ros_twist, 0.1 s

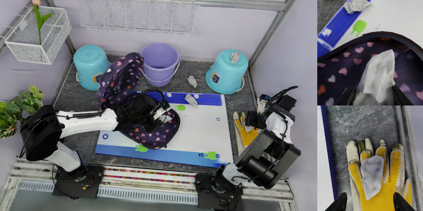R 277 -465 102, 45 -6 -89, -16 -99 -1, 63. L 243 -22 112, 42 -54 -73, -83 -54 -9, 48. Camera -154 -32 865, 53 2 -85, 7 -100 2

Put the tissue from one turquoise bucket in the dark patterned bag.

right_twist: {linear: {x: 0.024, y: -0.006, z: -0.092}, angular: {x: 0.02, y: 0.02, z: 0.00}}
right_gripper: {position: 0.064}
left_twist: {linear: {x: 0.023, y: -0.026, z: -0.083}, angular: {x: 0.01, y: 0.02, z: -0.01}}
left_gripper: {position: 0.045}
